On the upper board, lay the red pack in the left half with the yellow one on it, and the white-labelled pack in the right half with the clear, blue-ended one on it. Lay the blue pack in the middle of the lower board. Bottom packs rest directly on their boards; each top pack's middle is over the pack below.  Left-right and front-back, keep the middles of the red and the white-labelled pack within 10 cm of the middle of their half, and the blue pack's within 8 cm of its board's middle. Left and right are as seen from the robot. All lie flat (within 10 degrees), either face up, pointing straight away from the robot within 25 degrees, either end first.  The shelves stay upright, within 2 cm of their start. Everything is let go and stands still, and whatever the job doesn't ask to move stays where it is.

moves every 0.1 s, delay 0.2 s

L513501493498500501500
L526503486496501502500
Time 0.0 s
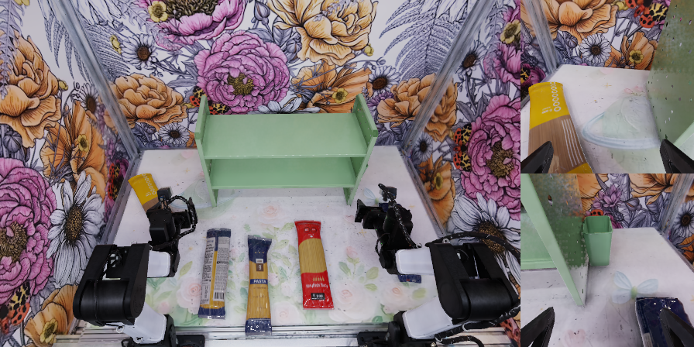C549 R592692389506531595600502493094 L430690389488526596599498512095

L542505476493501502500
L548505470492499501500
L548508466490497500500
L545513464488495500500
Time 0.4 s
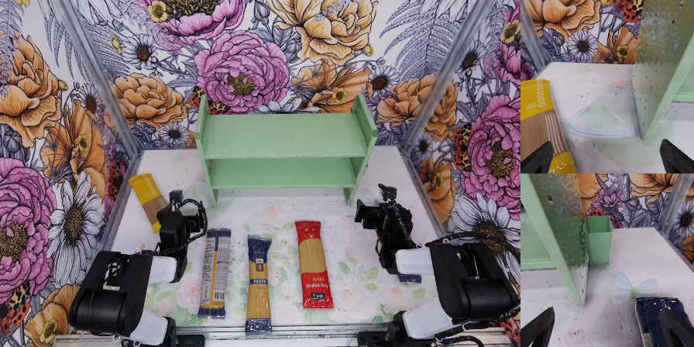C549 R592692389506531595600502493094 L442690385494528596600500506095

L541516463487493500500
L539516464487491501500
L539510467488491501500
L540504469490490501500
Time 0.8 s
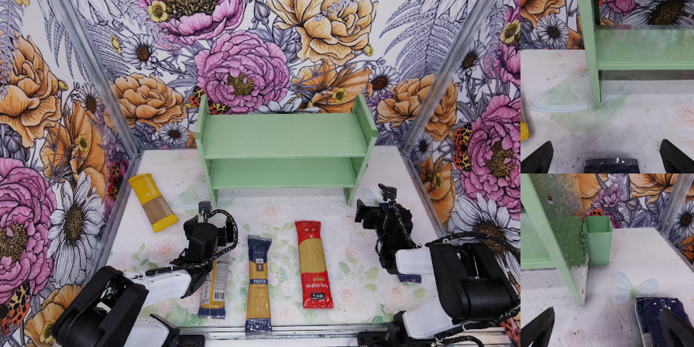C549 R592692389506531595600502493094 L464693373501538593600500499095

L540505469490490501500
L540509467490490502500
L538511466490491503500
L537509466490491504500
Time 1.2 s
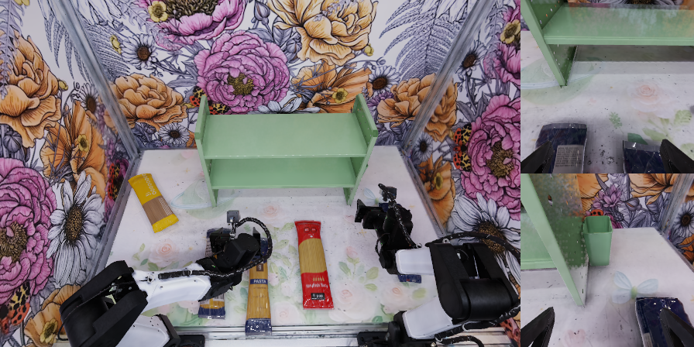C549 R592692389506531595600502493094 L485693363503547588600497498095

L537508466491492504500
L538507467492492504500
L537507466492493505500
L537506466492494505500
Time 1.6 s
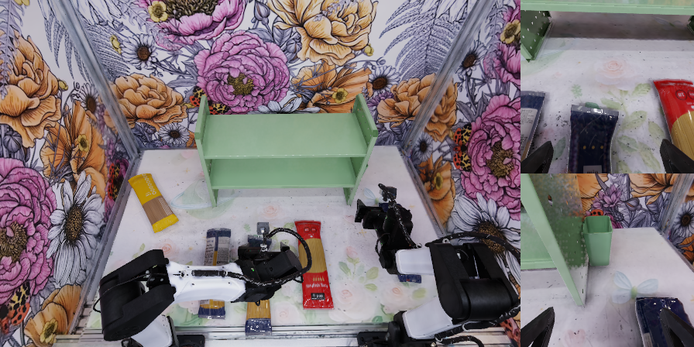C549 R592692389506531595600502493094 L505696352504556583600496498095

L538505467492495505500
L538505467492496506500
L538507467491497506500
L537508467491497507500
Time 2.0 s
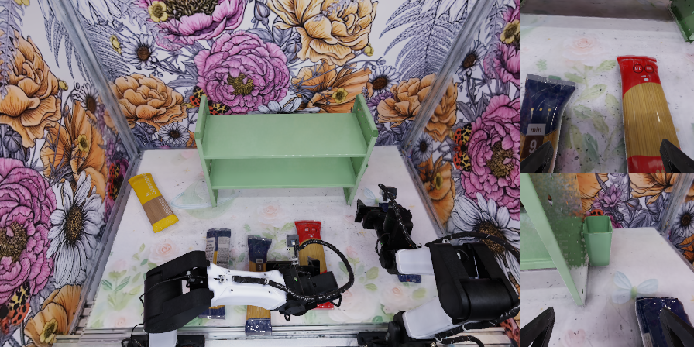C549 R592692389506531595600502493094 L524697340504563578600494499095

L526508473492497508500
L516507479494498508500
L499506489496497509500
L490504495498498509500
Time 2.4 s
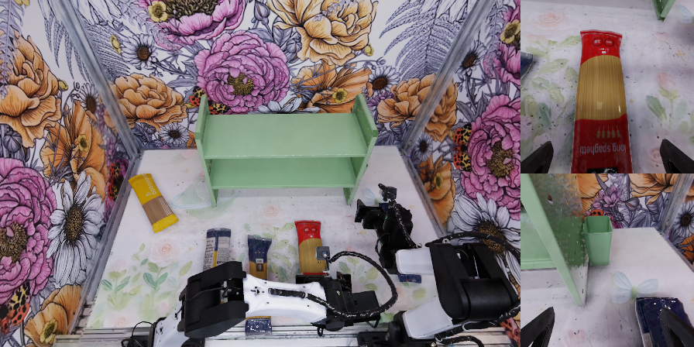C549 R592692389506531595600502493094 L542698330506569572600492499095

L487503499499498508500
L488503500500499507500
L490502500501499506500
L491502501501499506500
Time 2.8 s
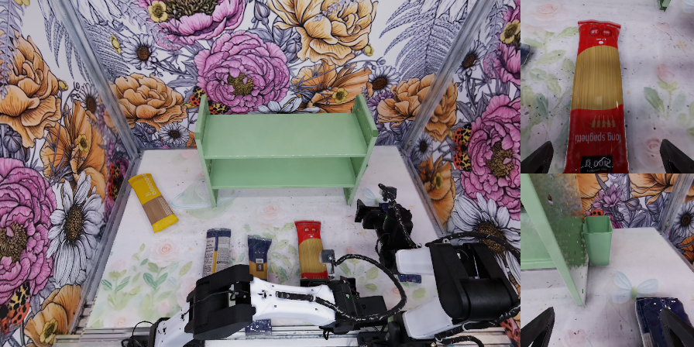C549 R592692389506531595600502493094 L543699328504571570600494500095

L492502501501499505500
L494501501501499504500
L497499501
L499498501
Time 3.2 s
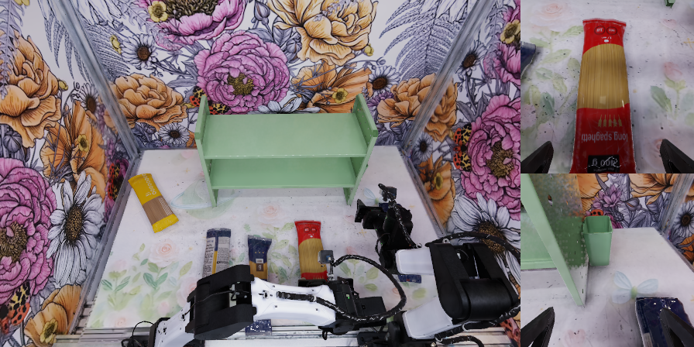C549 R592692389506531595600502493094 L541700328501572570600498501095

L501498501
L501499501
L501499501
hold
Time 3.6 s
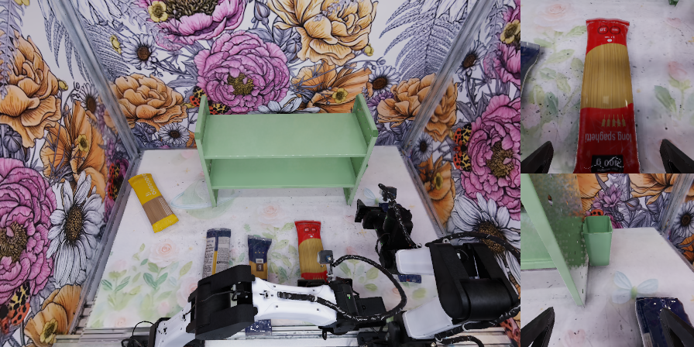C549 R592692389506531595600502493094 L540700328499572570600500502095

hold
hold
hold
L499510510
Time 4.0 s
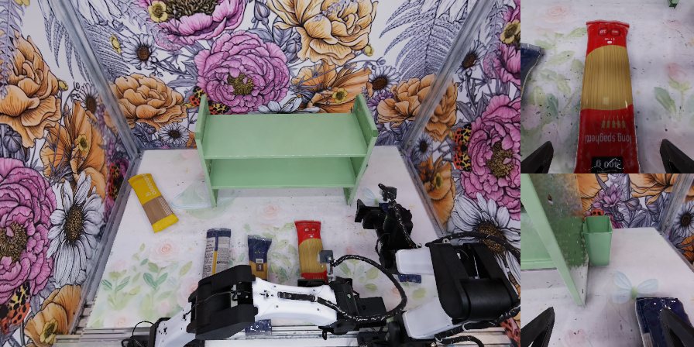C549 R592692389506531595600502493094 L540700328499571570600500502095

L498520518
L498520518
L496526518500499502500
L498526514
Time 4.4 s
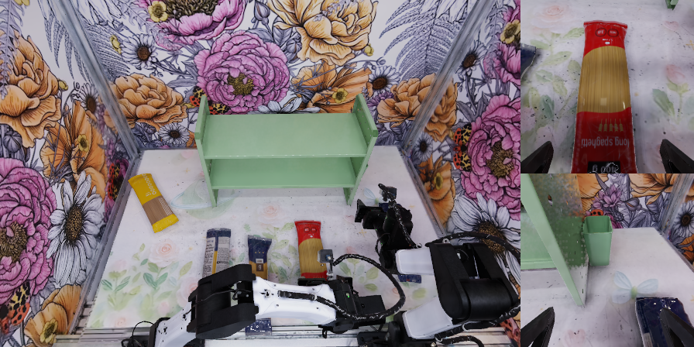C549 R592692389506531595600502493094 L541702330500571571600498502095

L498527511
L496523510
L497519509
L498517508
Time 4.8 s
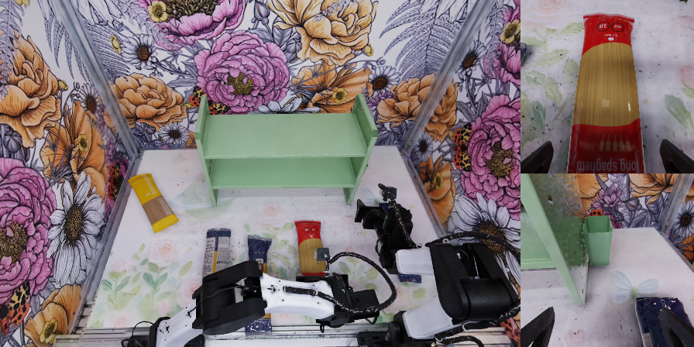C549 R592692389506531595600502493094 L540708334498571571600499503095

L497516506
L496517506
L495516505
L495516505
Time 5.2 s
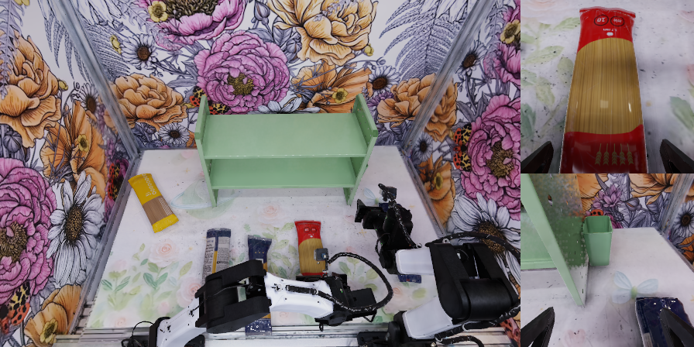C549 R592693389506531595600502493094 L541712336499570571600498503095

L495516505
L495513505
L494510505
L494508504
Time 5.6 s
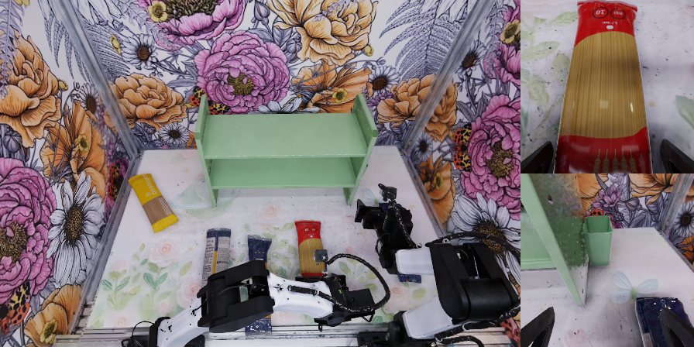C549 R592693389506531595600502493094 L541715336499570571600498503095

L494507503
L494506503
L494506503
L494505502
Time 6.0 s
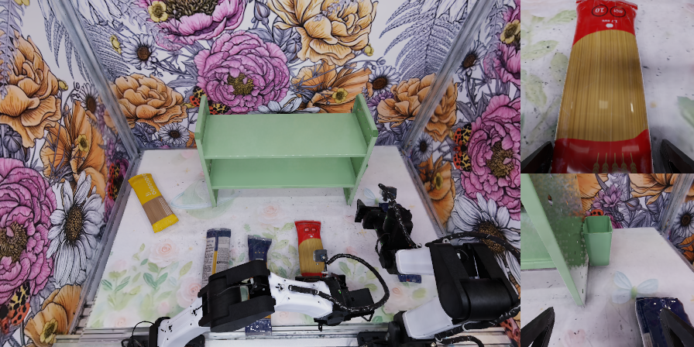C549 R592693389506531595600502493094 L541716337499570571600498503095

L497503501
L500502500
hold
hold
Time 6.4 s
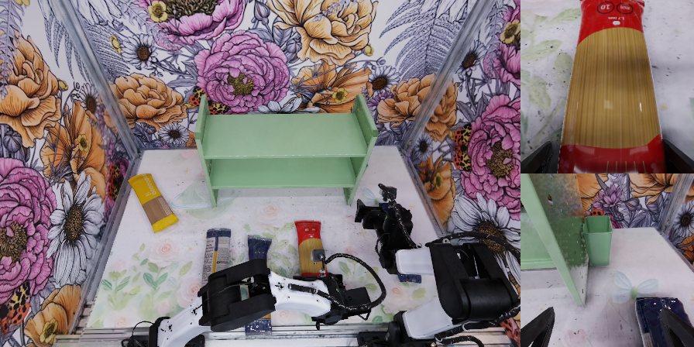C549 R592693389506531595600502493094 L539717337498570571600500503095

hold
hold
L500500499499499499460
L500500499499499499460
L499500499499499500460
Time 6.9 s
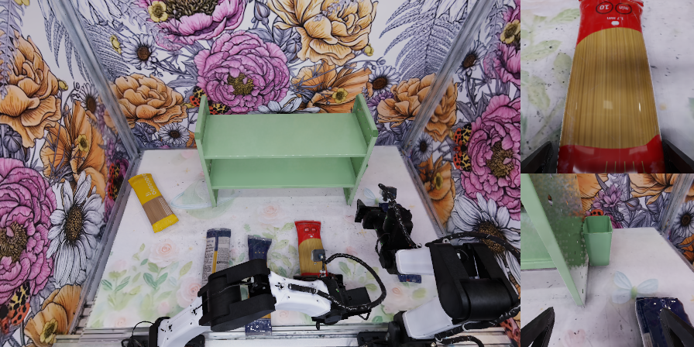C549 R592693389506531595600502493094 L540717337498570571600500503087

L499500499499500500460
L499500499499500500460
L499489499
L498477499
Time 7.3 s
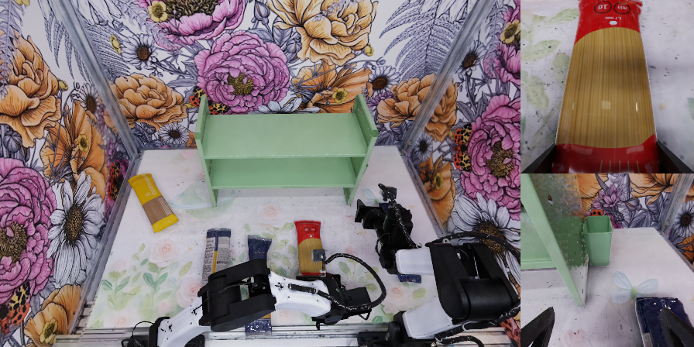C549 R592693389506531595600502493094 L540717337498570571600500503080

L495455499
L493434500
L492413502502500498490
L493398506506500495490
L492389510509500493490
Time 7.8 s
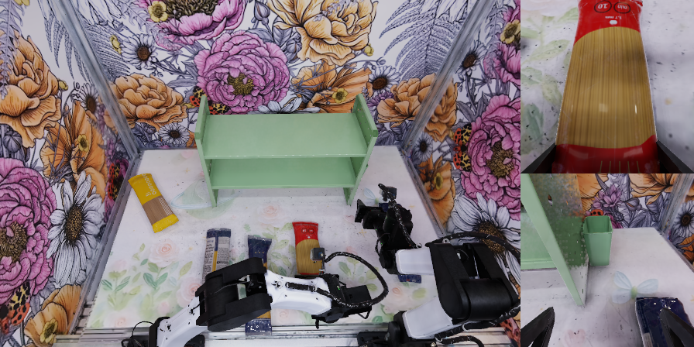C549 R592693389506531595600502493094 L537713336495574567600505502080

L487389511510500494490
L482393512510500496490
L477396513510501497490
L474398516511501498490
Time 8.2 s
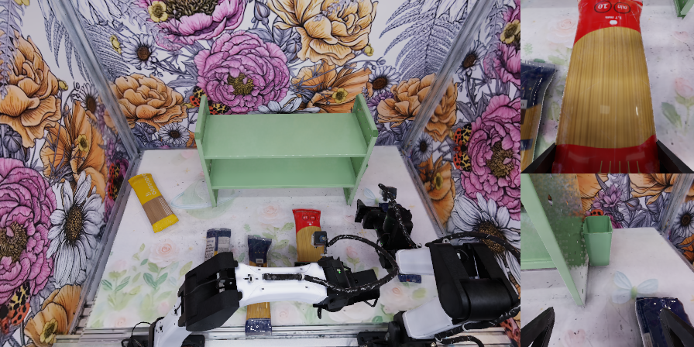C549 R592693389506531595600502493094 L535690336497575566600502502080

L471398519511501497490
L469400526512501497490
L467404532512502497490
L469419533511502497490
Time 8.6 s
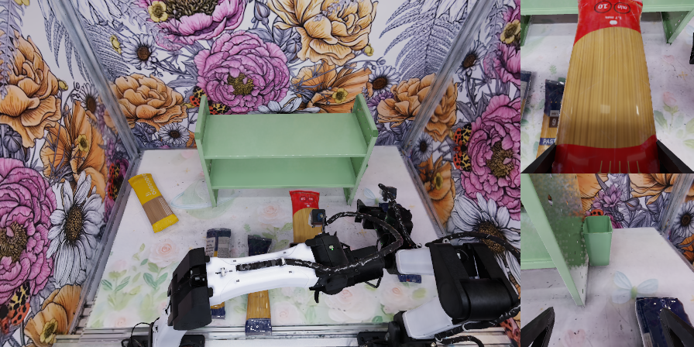C549 R592693389506531595600502493094 L531668338497575567600502501080

L472433531511502497490
L481449520510502497490
L489459511510502496490
L496463505510502494490
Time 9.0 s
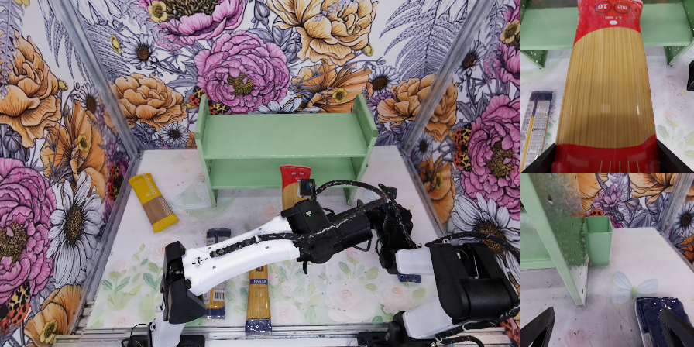C549 R592693389506531595600502493094 L523653347496573568600505501080

L498464504510501492490
L498464504510500491490
L498464504510500491490
L498465505510500491490
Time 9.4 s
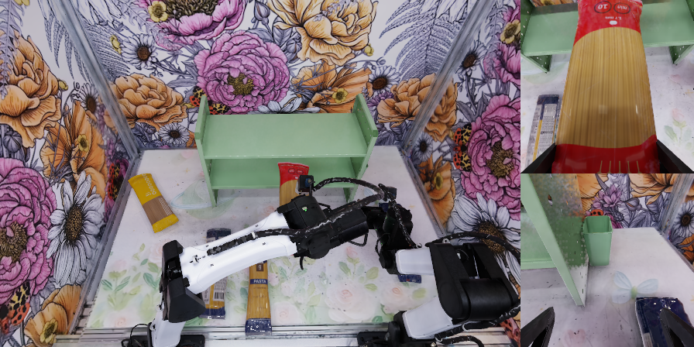C549 R592693389506531595600502493094 L521653348495573568600508499080

L498470505509499493490
L499481506508499496490
L501493505505499499490
L502503503
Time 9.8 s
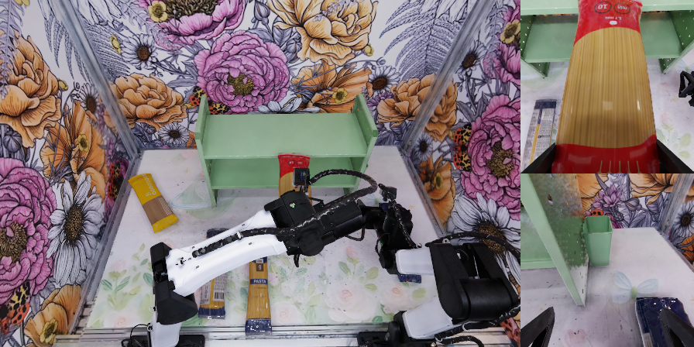C549 R592693389506531595600502493094 L520644349501570572600500498080

L502507501
L502508501
L501508500
L501507500
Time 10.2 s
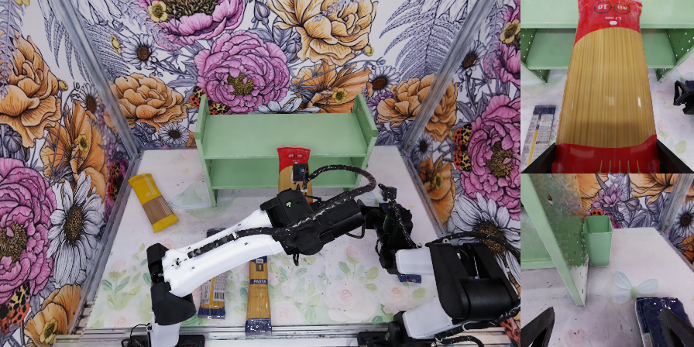C549 R592693389506531595600502493094 L520642350502567574600498499080

L501506500
L501505500
L501504500
L501503500
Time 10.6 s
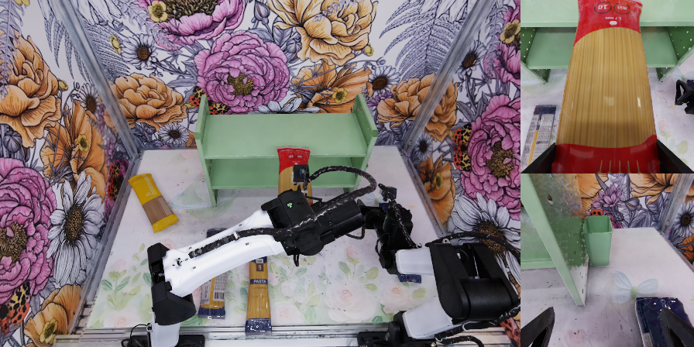C549 R592693389506531595600502493094 L520643350501567574600499499080

L501503500
L502503500
L501503500
L501502500
L501502500
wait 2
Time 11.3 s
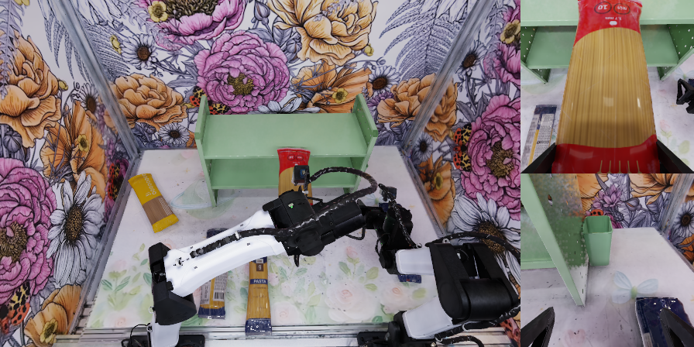C549 R592693389506531595600502493094 L520643350501567574600500499080

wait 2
L495495511
L490491522
L482487540500501499490
L475483555
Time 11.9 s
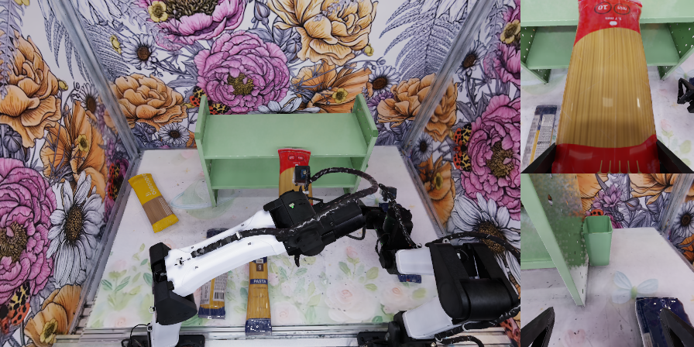C549 R592693389506531595600502493094 L520643351500567574600501498080

L471481562500502497490
L471480561501504496490
L473480559501506495490
L476480558502506493490
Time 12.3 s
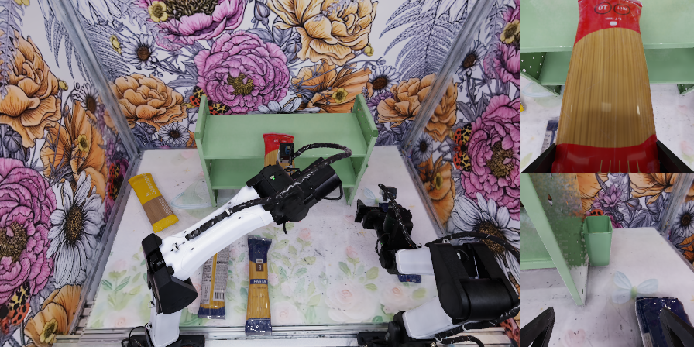C549 R592693389506531595600502493094 L510643369494568573600506503080

L478482556503506492490
L482484557503506492490
L490489552503506492490
L496492548503507491490
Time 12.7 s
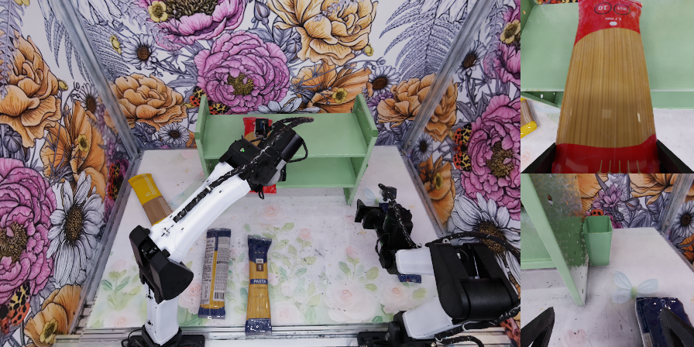C549 R592693389506531595600502493094 L496642387491570571600508505080

L501494538503507491490
L503493532503507490490
L506490527504506490490
L507491524504505490490
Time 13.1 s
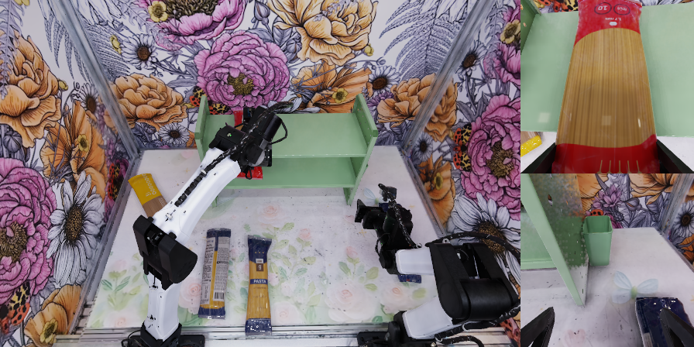C549 R592693389506531595600502493094 L489646400490572569599509504080

L509493520504504491490
L509496518503504491490
L510497515502504491490
L510498513501505491490
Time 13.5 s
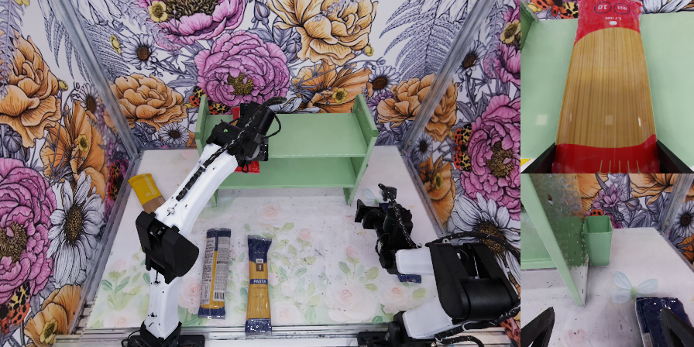C549 R592693389506531595600502493094 L487647405492571570600508504080

L510499510501504492490
L510500508500505492490
L510500507500504493490
L510500507500504493490
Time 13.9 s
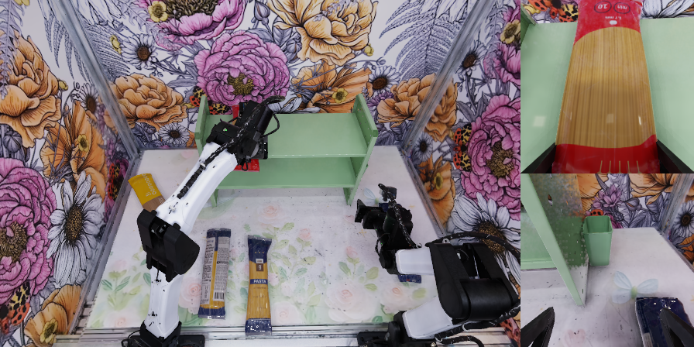C549 R592693389506531595600502493094 L487648408493571570600507504080

L510500506500504493490
L510500506500504493490
L510500506500504493490
L510500506500504493490
L510499505500504494490
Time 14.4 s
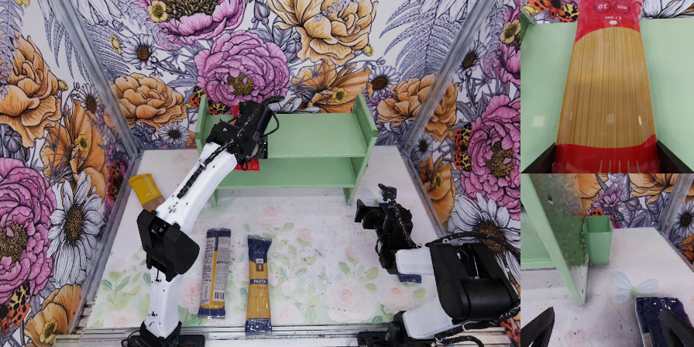C549 R592693389506531595600502493094 L487648408493571570600506504080

L509499503500504495490
L507499501500503497490
L505499500
L503498499
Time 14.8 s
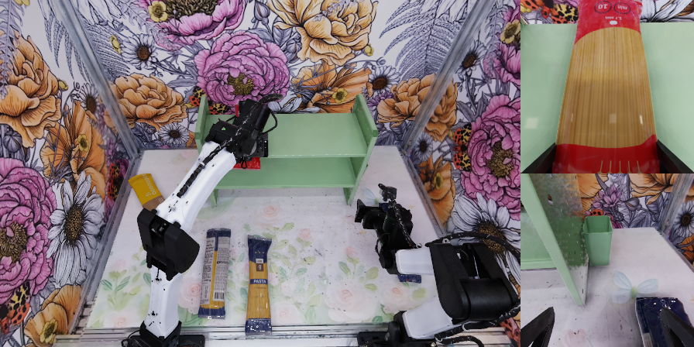C549 R592693389506531595600502493094 L488648409498571570600502502079

L501498499
L500498499
L500498498
L500498498
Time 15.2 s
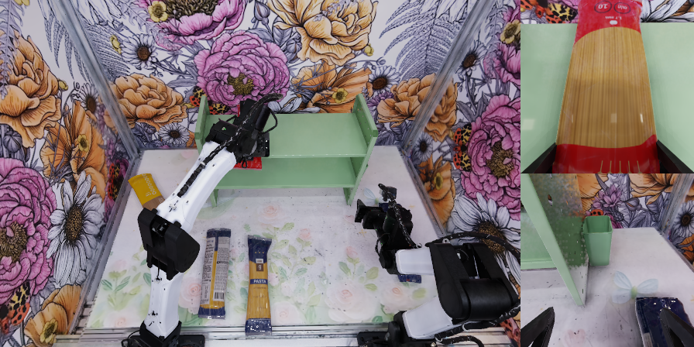C549 R592693389506531595600502493094 L489648410500571570600500500079

L500498498
L499498498
L500498498
L499498499
L499498499
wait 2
L500499500501499500516
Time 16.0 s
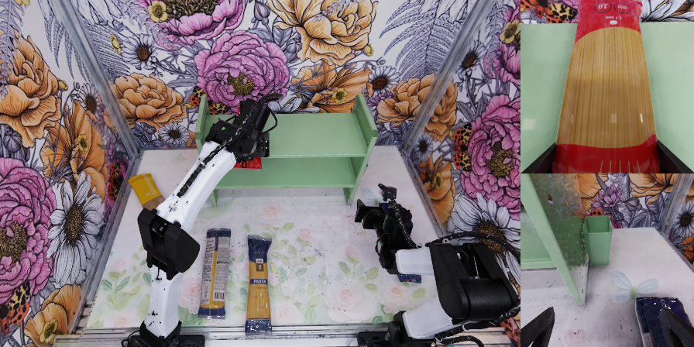C549 R592693389506531595600502493094 L489648409500571570600501500079

L500499500500499500516
L499499500500499500515
L498503499
L498512497497500501500
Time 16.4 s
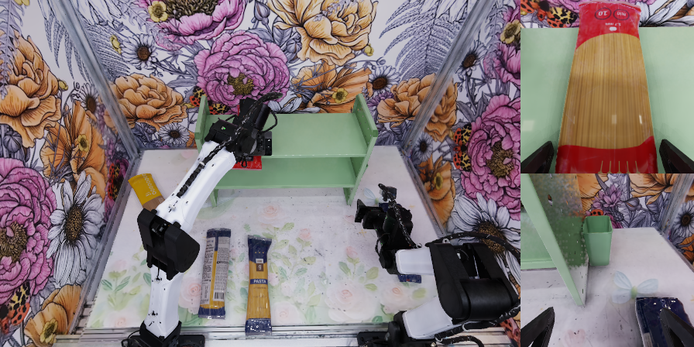C549 R592693389506531595600502493094 L489646410500570572600500500094

L498513497496500502500
L498512497496500502500
L499504497
L499503497
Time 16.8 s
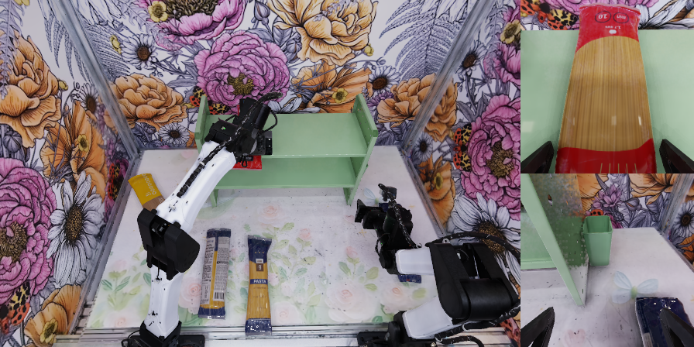C549 R592693389506531595600502493094 L489647410500570572600500500094

L499503498
L500502499
hold
hold
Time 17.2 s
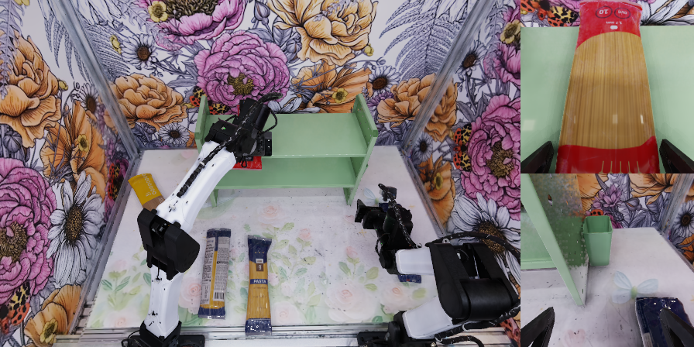C549 R592693389506531595600502493094 L489647410499571571600501500094

hold
hold
hold
L501487496503500499500
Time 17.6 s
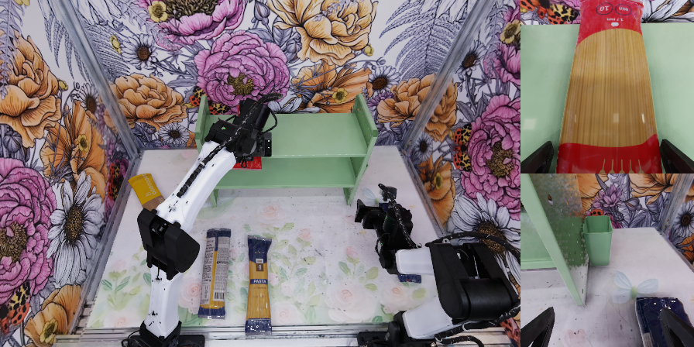C549 R592693389506531595600502493094 L489648409499571570600501500094

L500475491505500499500
L499463482506500499500
L498453474507499499500
L495452464507499499500
L492457458506498499500
L489468451504497499500
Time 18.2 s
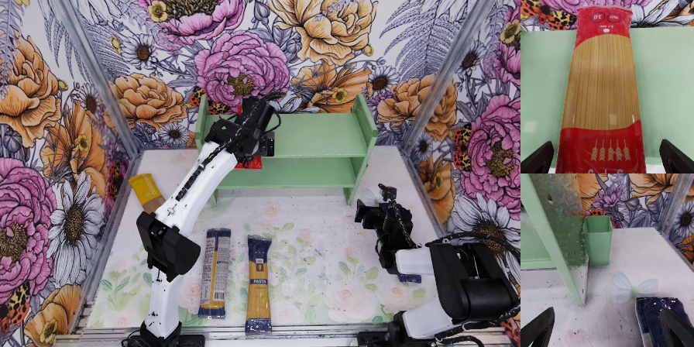C549 R592693389506531595600502493094 L491642405500569572600501499094

L489481449502497500500
L484496452500496501500
L479505456500495501500
L468513463500493500500
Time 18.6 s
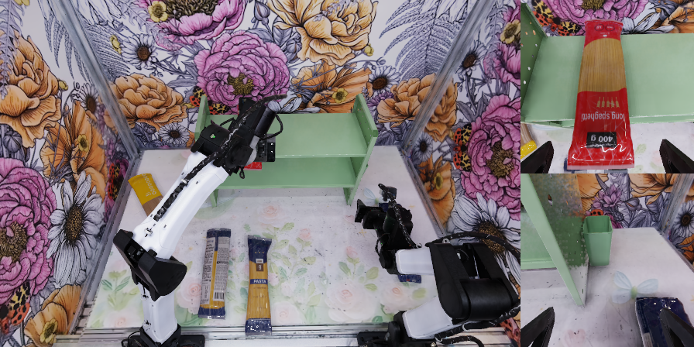C549 R592693389506531595600502493094 L491631390502566575600500497094

L461515469502492499500
L455518475503491498500
L450522480504490497500
L445529490505488497500
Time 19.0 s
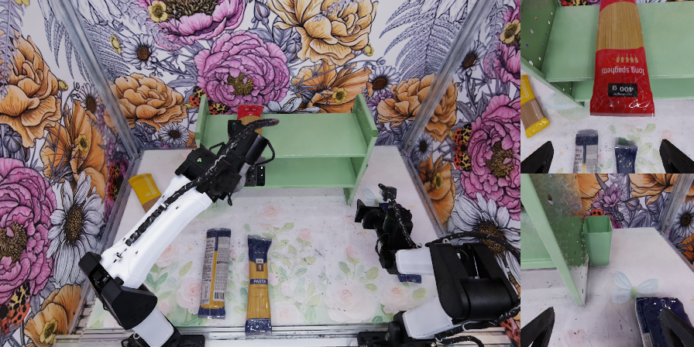C549 R592693389506531595600502493094 L482638376498569572600503500094

L444534497505487498500
L448537508505487498500
L451538516505487498500
L455539523506488498500
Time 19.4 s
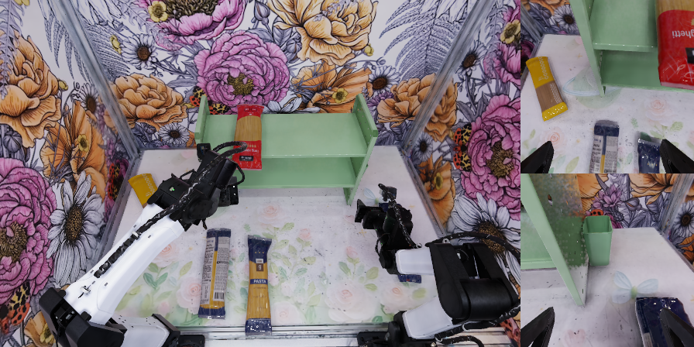C549 R592693389506531595600502493094 L464650370488569571599503513094

L458540527506489497500
L459539529506490497500
L459537530507490498500
L459540530507490498500
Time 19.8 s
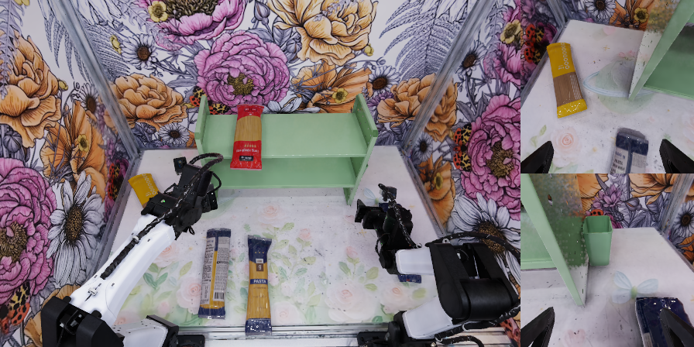C549 R592693389506531595600502493094 L446665374476569568595504530094

L458544529506490499500
L457544527506490499500
L455542527506490500500
L456540526507490500500
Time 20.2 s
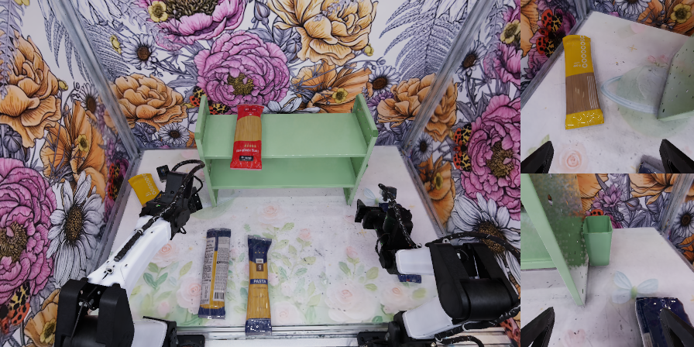C549 R592693389506531595600502493094 L431680380466569565590503543094

L456539525507490500500
L464531521507493500500
L471523517507494500500
L484510512506498500500
